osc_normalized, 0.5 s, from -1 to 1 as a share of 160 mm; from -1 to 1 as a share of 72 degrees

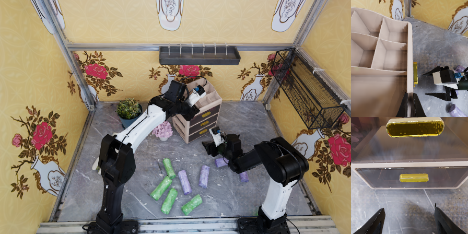R 403 -135 59, 77 47 -43, 52 -85 0, 67. L 438 -54 261, 40 -69 -60, -87 -50 0, 8. Camera -140 63 885, 65 -2 -76, -2 -100 1

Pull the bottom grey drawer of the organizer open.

[0.170, 0.079, 0.003, 0.009, -0.011, -0.002, -0.50, 0.010, -0.012, -0.002, 0.000, 0.000, 0.000, 1.00]
